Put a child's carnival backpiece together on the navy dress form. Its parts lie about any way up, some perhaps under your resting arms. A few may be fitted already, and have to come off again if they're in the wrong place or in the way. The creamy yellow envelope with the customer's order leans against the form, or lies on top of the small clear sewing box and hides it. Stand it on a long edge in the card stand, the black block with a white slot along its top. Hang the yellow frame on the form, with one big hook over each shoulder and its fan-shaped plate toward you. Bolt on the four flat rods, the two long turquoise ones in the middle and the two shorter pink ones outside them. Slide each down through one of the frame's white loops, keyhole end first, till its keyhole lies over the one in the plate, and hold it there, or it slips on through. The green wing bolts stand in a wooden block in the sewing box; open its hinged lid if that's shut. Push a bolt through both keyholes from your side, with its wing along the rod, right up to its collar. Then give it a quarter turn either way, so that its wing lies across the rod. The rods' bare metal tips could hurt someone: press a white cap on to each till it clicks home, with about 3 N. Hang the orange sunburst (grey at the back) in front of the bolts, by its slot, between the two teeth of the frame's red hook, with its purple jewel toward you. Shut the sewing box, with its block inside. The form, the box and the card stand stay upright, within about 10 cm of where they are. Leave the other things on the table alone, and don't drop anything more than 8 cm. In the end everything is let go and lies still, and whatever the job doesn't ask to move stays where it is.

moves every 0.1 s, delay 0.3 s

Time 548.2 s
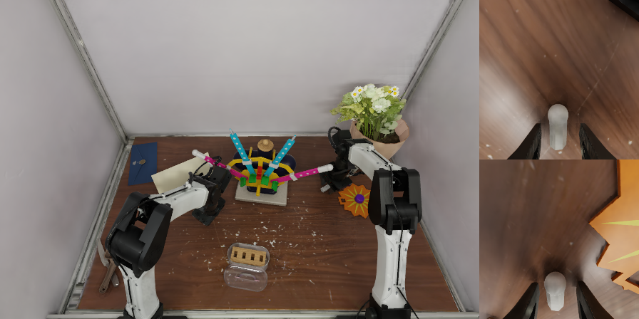C550 R581720397489599509549513414040 L471718368489596526557485581040

R498501499 L498506496
R498501499 L499505496
L500502499
hold
hold
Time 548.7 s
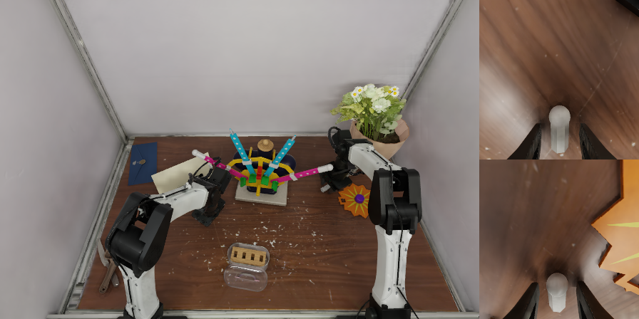C550 R581720397489599509549513414040 L471719367489596525558486580040

hold
hold
R497500499500499500461 L499501499500500500460
R496500499500499500461 L498501499500500500460
R496499499500499500483 L498501499500500500483
